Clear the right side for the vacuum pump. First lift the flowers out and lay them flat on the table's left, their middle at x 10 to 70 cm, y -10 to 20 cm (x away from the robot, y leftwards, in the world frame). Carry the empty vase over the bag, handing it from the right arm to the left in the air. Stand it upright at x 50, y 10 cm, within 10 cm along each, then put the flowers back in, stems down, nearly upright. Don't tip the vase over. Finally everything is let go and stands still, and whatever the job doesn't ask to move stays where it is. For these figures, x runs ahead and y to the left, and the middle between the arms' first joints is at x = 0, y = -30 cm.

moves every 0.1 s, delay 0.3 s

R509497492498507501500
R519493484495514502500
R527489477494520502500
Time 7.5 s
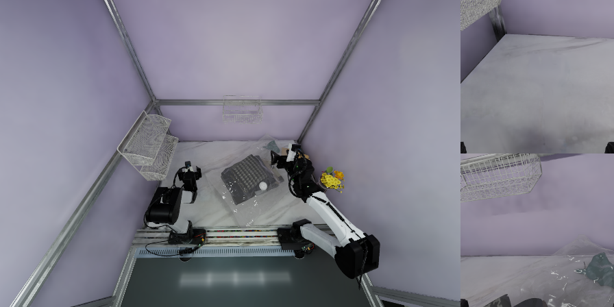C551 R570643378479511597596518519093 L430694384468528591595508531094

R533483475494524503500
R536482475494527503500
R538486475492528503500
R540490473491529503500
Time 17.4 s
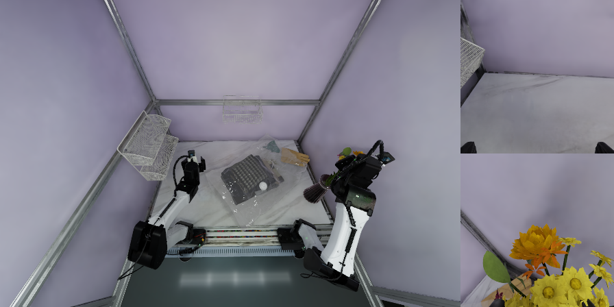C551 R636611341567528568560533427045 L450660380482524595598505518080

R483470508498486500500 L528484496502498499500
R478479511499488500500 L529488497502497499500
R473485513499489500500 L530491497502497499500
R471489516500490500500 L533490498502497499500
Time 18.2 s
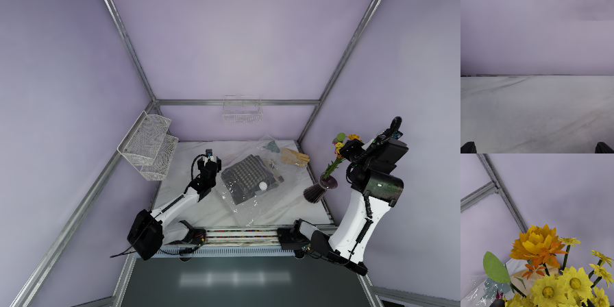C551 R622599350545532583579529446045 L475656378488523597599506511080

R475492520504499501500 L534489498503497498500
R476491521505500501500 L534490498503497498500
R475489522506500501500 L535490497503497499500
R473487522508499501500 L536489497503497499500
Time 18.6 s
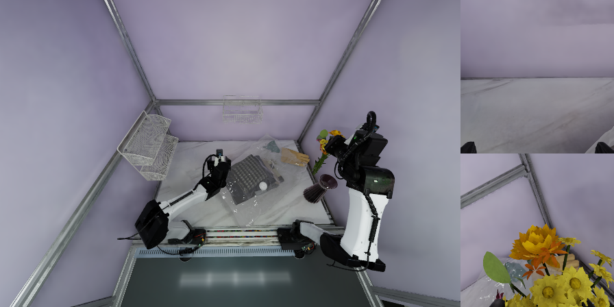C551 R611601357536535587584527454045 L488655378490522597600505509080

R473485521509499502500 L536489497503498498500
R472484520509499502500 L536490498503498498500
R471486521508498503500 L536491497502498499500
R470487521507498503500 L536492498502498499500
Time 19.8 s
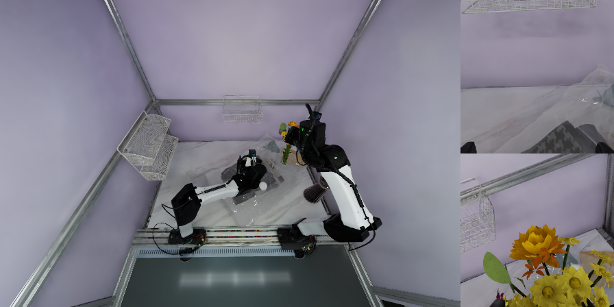C551 R573604377514535593594525476045 L530650376498516599600501502080

R466485511506498505500 L535497496501500501500
R477486508506500505500 L524498496
R483486507505501505500 L510499497
R486485506505501505500 L501500498500497502500
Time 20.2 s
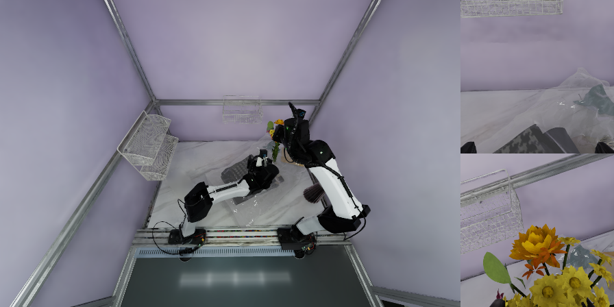C551 R559604380507534594595525484045 L544649376501515599600499499080

R485485506505501505500 L498499499500497502500
R487489505504500504500 L499499499501497502500
R489490505504501504500 L499500499501497501500
R492489504504501504500 L499500499501497501500
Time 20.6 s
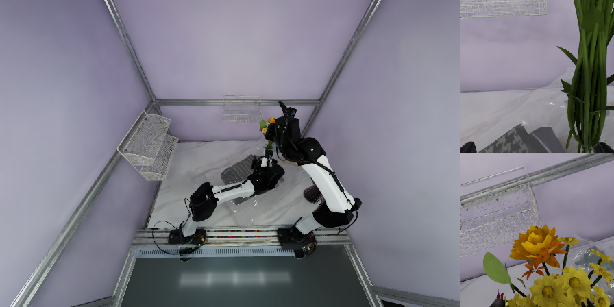C551 R551604382504533594596526487045 L546649375501515599600500499080

R493487503504501504500
R493487503504502504500
R493488503504502504500
R494490503504502504500
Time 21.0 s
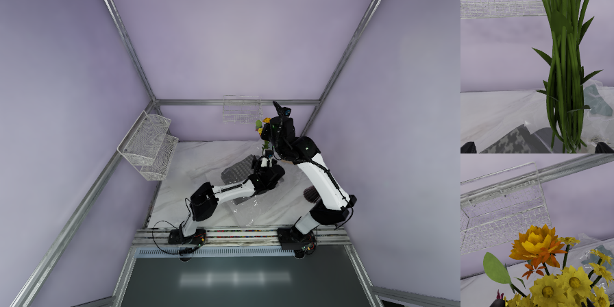C551 R548604383502533594596526489045 L546649375499514599600501501080

R497492503503502504500
R500491503503502504500
R501490502503502504500
R501489502504502504500
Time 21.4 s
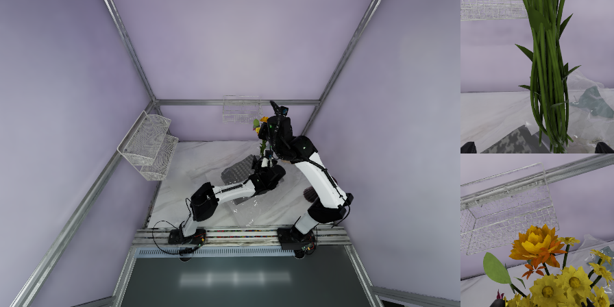C551 R545604383501533594596526490045 L546649375498514599600501502080

R502489502504503504500
R502489502504503504500
R502490502503502504500
R501493501502502503500
R501496501
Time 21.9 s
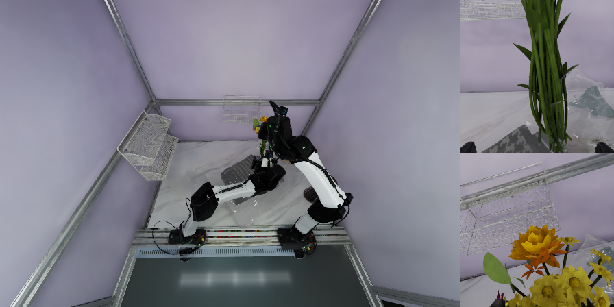C551 R545603384501532595596528490045 L546649375498514599600501502080

hold
hold
hold
hold
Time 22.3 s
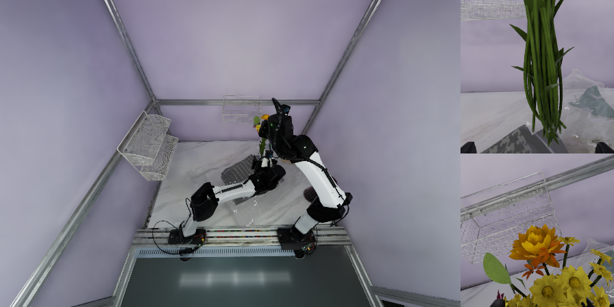C551 R545601384502530595595530489045 L546649375498514599600501502080

hold
L505502512496498496500
L508503523492496492500
L507504523492496492500
R500502500 L499511523493497495500
R500502500 L493516521494497499500
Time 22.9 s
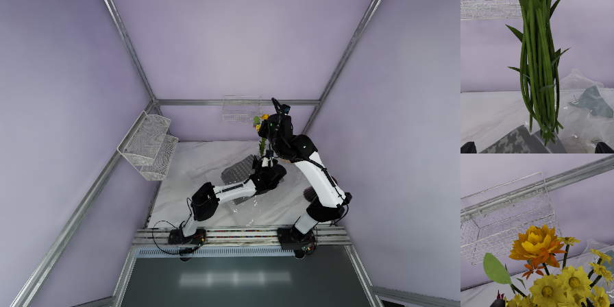C551 R545601384502530595595530489044 L549648377498515599600497502080

L496515520495498499500
L498510515497499499500
L497507513
L497504512
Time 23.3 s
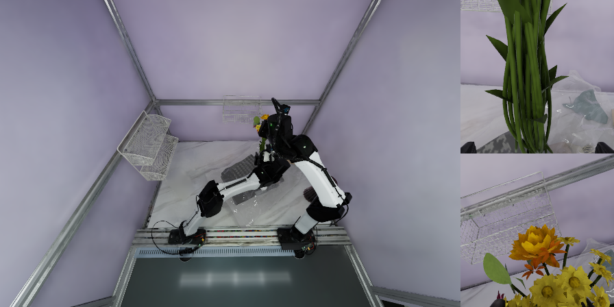C551 R546601384502530595595530489044 L550650383495521598600493507080

L497503513
L498503514
L499502514
L499501514
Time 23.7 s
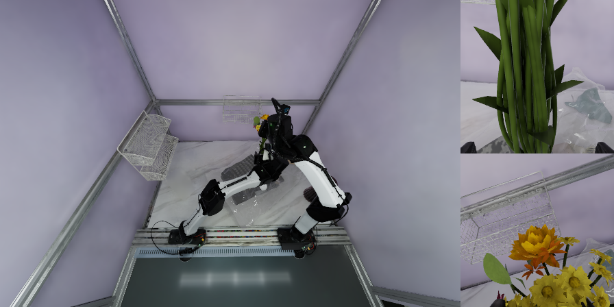C551 R546601384502530595595530489044 L549652387495522597600493507080

L499500512
L499499509500501499460
L499498507500501499460
L499497505501501499460
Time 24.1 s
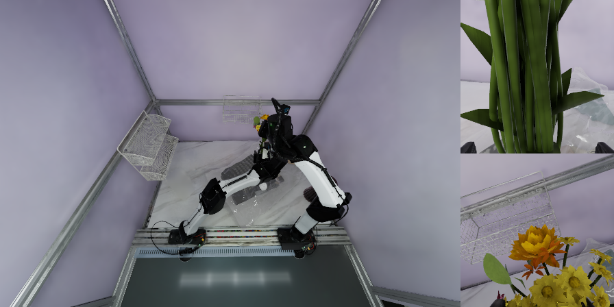C551 R546601384502530595595530489044 L549653389494523597600493507080

L499497505501500499460
L498498505501500499468
L498498504500500499472
L498498504500500499472
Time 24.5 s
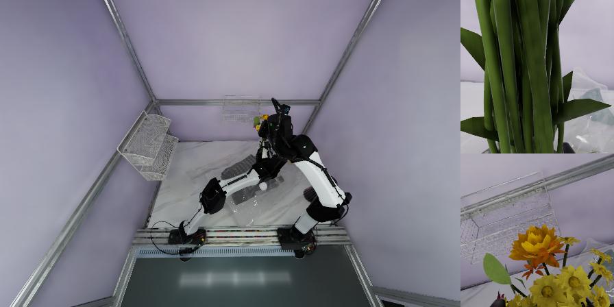C551 R546601384502530595595530488044 L549653390495523597600493507029

R499502499 L499499502500500500472
R499502499 L499499502
R499502499
R500502499
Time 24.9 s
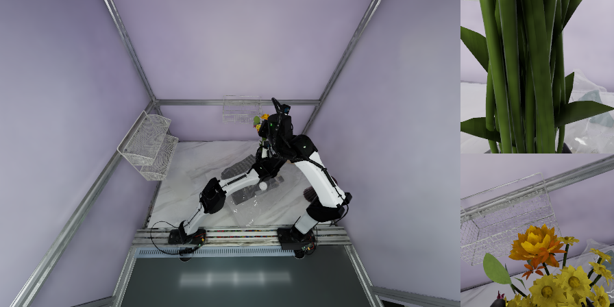C551 R546600384502529596594531488044 L549653390495523597599492507029

R500502499
R500502499
R499502499
R500502499
R500502499
R500502499
R500502499
R500502499
R499502500
R500502500
R500502499500499499522
R499502499500499499522
R500500500500499500514
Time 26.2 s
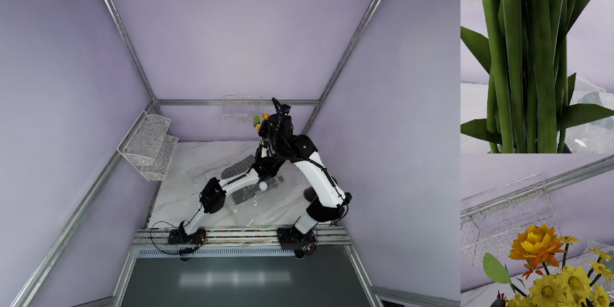C551 R546601384502530595594531488048 L549653391496523597599492506029

R501491499503500503500
R501489500504501503500
R502488500504501503500
R502487485504501503529
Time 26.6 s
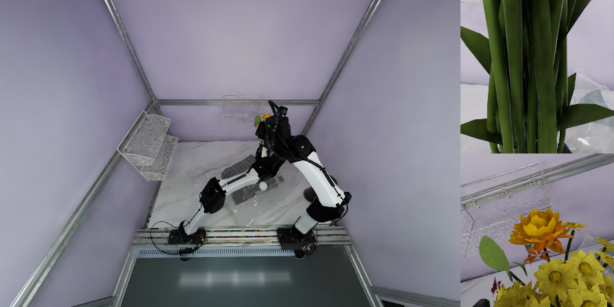C551 R545604384502533594596527489065 L549653391495523597600494506029

R503487470503501503529
R504488463503501503516
R516494469501504501500 L487499492498497496490
R525502480499507500500 L474498484495496494490
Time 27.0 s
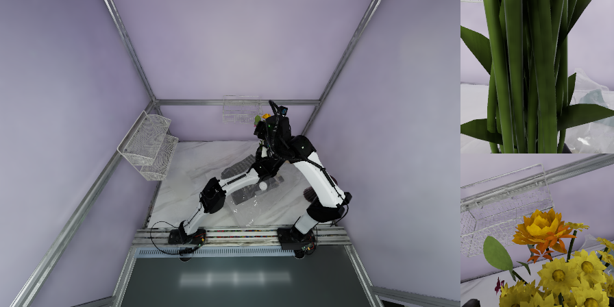C551 R544602381500531595596528491093 L549653391495523597600494506029

R528508486498508498500 L461496477492494493490
R520511492497506498500 L464487480494495493490
R528510497498507497500 L463479478495494490490
R537509502498508498500 L460484476494494490490
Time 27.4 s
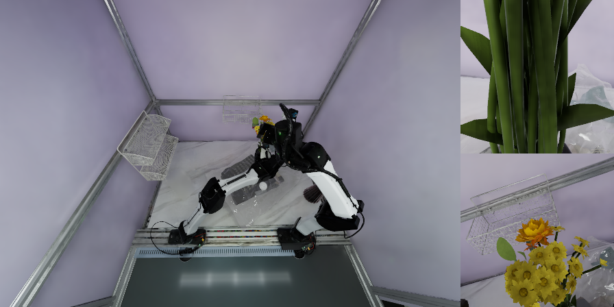C551 R549597370500528596595531491093 L543656388492529595599491511029

R546509504498509497500 L455493472491494491490
R533505503499505498500 L464496478493496494490
R529507500499503498500 L464496477492495494490
R530511500498503497500 L462499475491495493490
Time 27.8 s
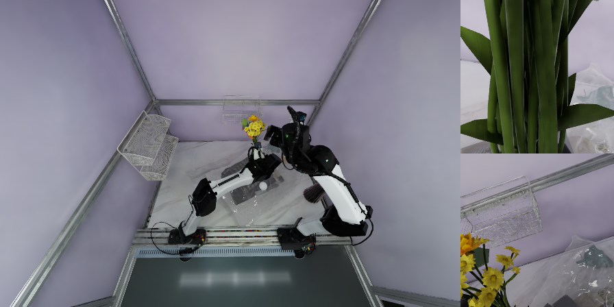C551 R562598370509529595594530483093 L533652382490534593597482517029

R537514500498505496500 L456501471489494493490
R527510501498503497500 L463500476492495494490
R525511498499502498500 L463500475492494493490
R527514498498503497500 L461504473491494493490
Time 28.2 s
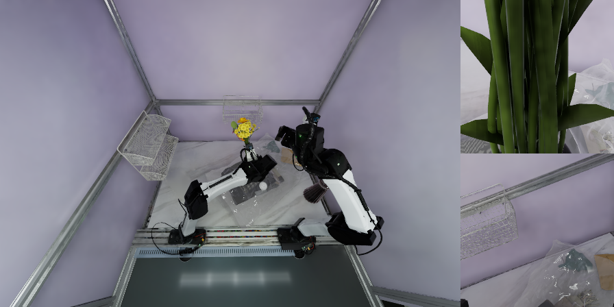C551 R574600368515529595593527477093 L524651375488542590594476523029

R535520496497504496500 L457508469488493493490
R525513498498503497500 L464505475491494495490
R523514496498502497500 L464505474491494494490
R524518495498502497500 L462511472490493494490
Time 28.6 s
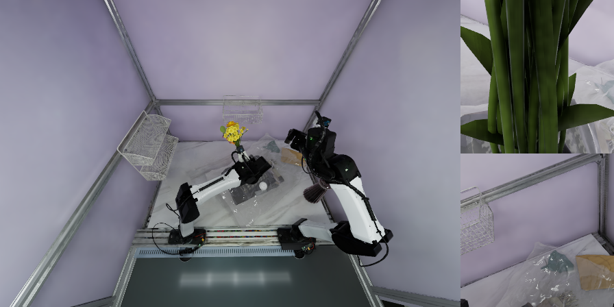C551 R585604366521530593592525471093 L515652368487550586590470531029

R532526493496504496500 L457514468488493494490
R523519495498503497500 L465509474490494495490
R519517494498502497500 L465510473490494495490
R520521494498502497500 L464514471489493494490
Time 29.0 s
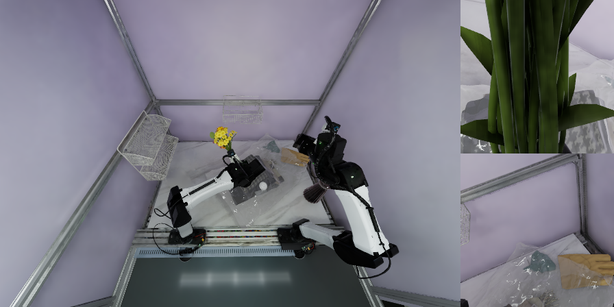C551 R595609362527531591591521465093 L507654361487558580585466539029

R527529490496504497500 L459519466487493494490
R520522493497503497500 L466514472490494495490
R517521493498502497500 L466513472490494495490
R518524492498502497500 L466515470489493494490
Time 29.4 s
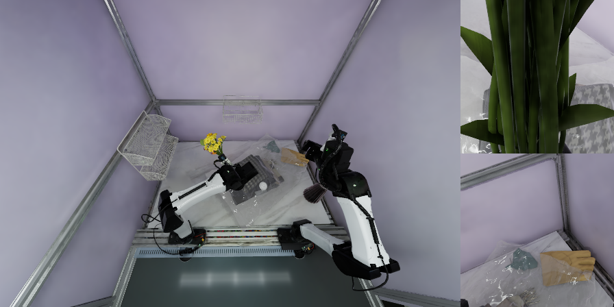C551 R604615357533533588590517460093 L498657354487566574579462548029

R524533489496504497500 L461520466487493494490
R516524492497502498500 L467515472490494496490
R513523493498501498500 L467515471490494496490
R514526492498501498500 L467518470489494495490
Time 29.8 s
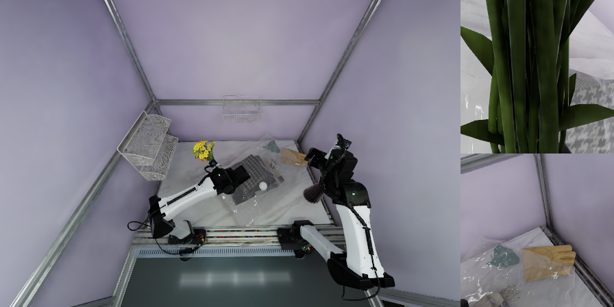C551 R611623351539534586588514454093 L491660347489573567572459556029

R519537489496503497500 L462523466487493494490
R513528493496502498500 L468517472489494496490
R510526493497501498500 L471520472489494496490
R511528492498502498500 L472525472488495496490
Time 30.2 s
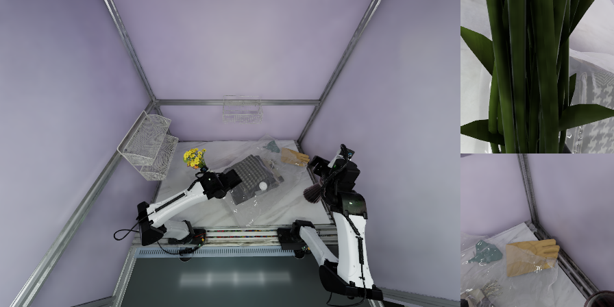C551 R617631346545535582586510449093 L483664339492579560565458564029

R516538487496504498500 L469532468486494495490
R512529491497502499500 L475523475489495496490
R510527493498501499500 L478526476489495495490
R509530493498501498500 L479532476488495495490
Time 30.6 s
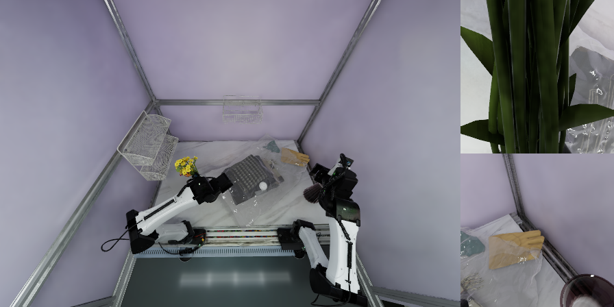C551 R621641341549537579583507445093 L476670333495585552557460571029

R512539489497503498500 L477539472487494494490
R509529493497502499500 L483529477490496495490
R509529494498502499500 L488531479490496493490
R509530493498501499500 L489536481489496493490
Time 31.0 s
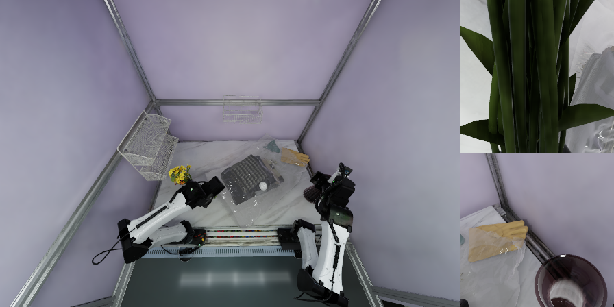C551 R624650337553538576581504442093 L470677328497590544550463578029

R511540489497503499500 L487545479487495492490
R508530492498502499500 L491533482490497494490
R502516500 L494533483491498493490
R500504504 L494536483491498492490
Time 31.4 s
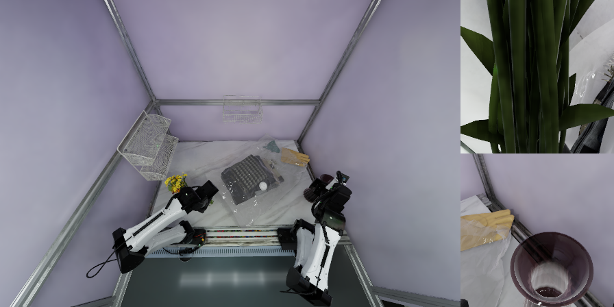C551 R628660332558540571577501437093 L466687323501593536541467585029

R501501504 L492540482490498493490
R501503503 L493541483491499495490
R501504503 L498537487494501495490
R501504503 L499529490496502496490
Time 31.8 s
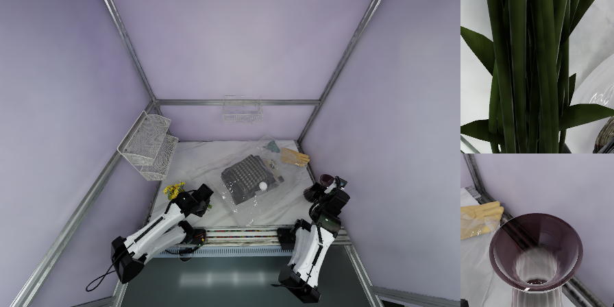C551 R628663331558540571577500437093 L463698319506596529533471590029

R501504502 L500525492497503498490
R501502501 L501521495498503499490
L500523494498503500490
L498518494498503501490
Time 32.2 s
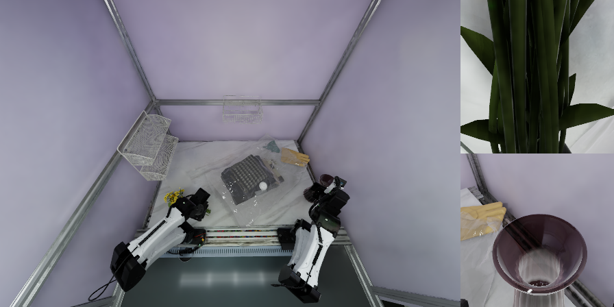C551 R628664332557539572578500438093 L463707317511596526530472591029

L498516494498503501490
L498514494498502501490
L497516493498502501490
L496517492497502501490
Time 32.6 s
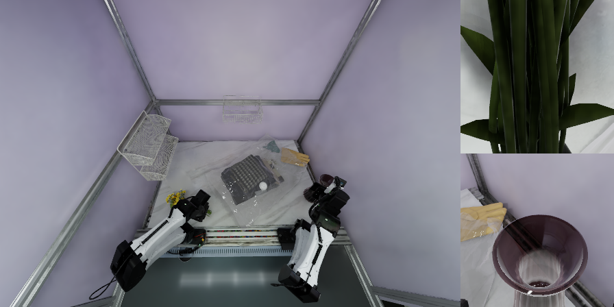C551 R628664332557539572578500438093 L464711317512596526530471591029

L496517492497502501490
L496516492497502502490
L496514492497502502490
L496511492498502502490
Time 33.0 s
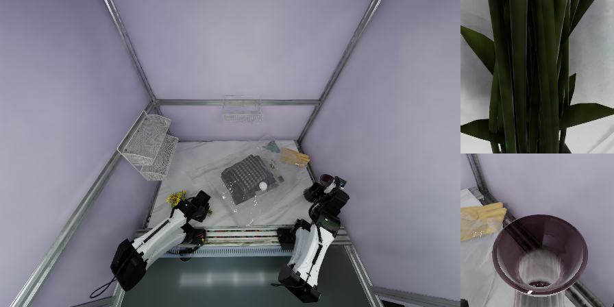C551 R628664332557539572578500438093 L464714317512596526530471591029

L496508492498502502490
L495507492498502502490
L495507492497502502490
L494507492497502502490
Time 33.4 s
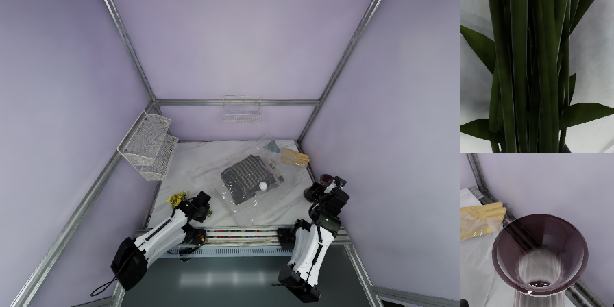C551 R628664332557540572578500438093 L464715318512596526530471591029

L495506492497502502490
L497504494
L498502496
L498502496
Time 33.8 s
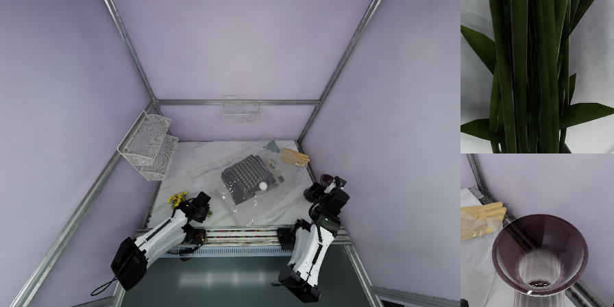C551 R628664332557540572578500438093 L463717317511596525531473591029

L499501497
L499501498
hold
hold
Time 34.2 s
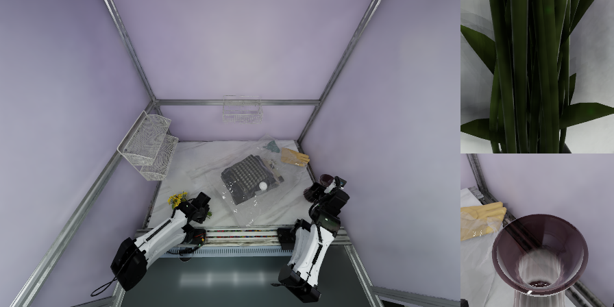C551 R628664332557540572578500438093 L463717316512596524532473591029

L499501499500499500518
L499501499500499500518
L499500500500499500516
L500500501
hold
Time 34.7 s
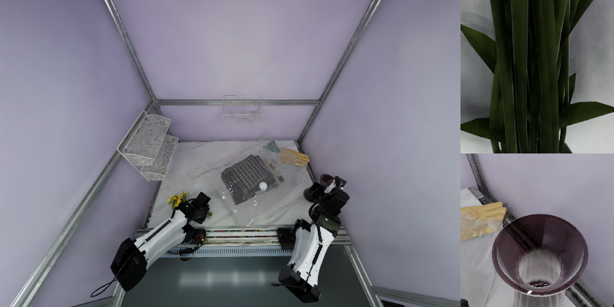C551 R628664332557540572578500438093 L463717316512596524532474591045

hold
R507506509 L499486498
R513511517 L498473495
R518513523 L496462492
R518507524 L496458492
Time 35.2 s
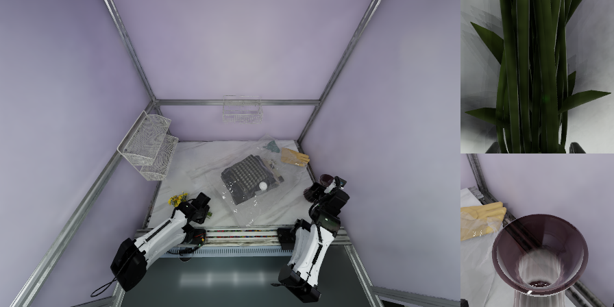C551 R629664333557540572578500438093 L463717315511597523532475591045

R513495518505499496500 L495471491
R511490515506499495500 L493478489497500503500
R510489513506499495500 L493479490498500503500
R509492513504499496500 L495476493
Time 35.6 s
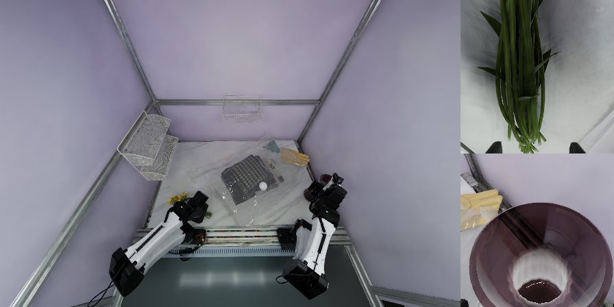C551 R633673338555546569578500438093 L463706314514596526531471591045

R507495512503499497500 L496478495
R504493509503499497500 L496484497
R504494508504499497500 L497490498
R505494508503499497500 L498493500
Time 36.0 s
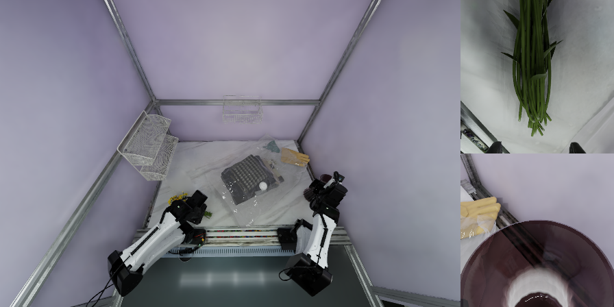C551 R636672342556544570578500437093 L461700312512596524531473591045

R505496509503499498500 L500493502
R505497510502499498500 L500493503
R505496510503499497500 L501493503
R504495509503499497500 L501494503
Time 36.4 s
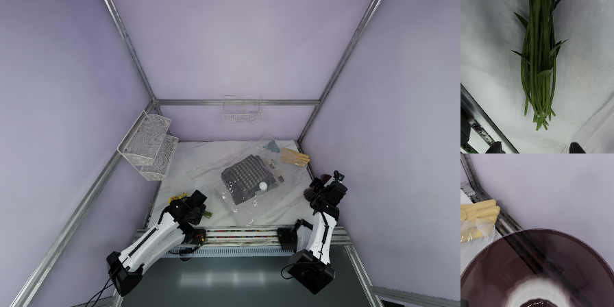C551 R638673343557543570578500437093 L460700310511597522532475592045

R503493506503499497500 L500496502
R502492504503499497500 L500498501
R501491503503499497500
R500492503503499498500
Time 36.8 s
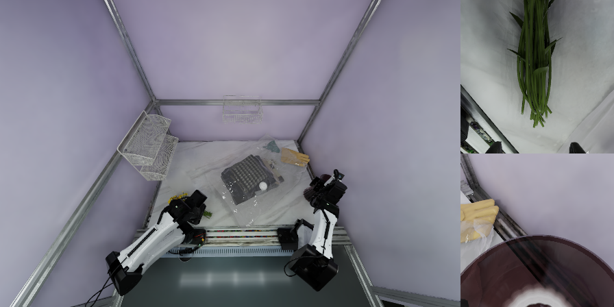C551 R639674345557544570578500437093 L461698311511596524532474591045

R499493503502499498500
R499494503502499498500
R499494502
R500495501
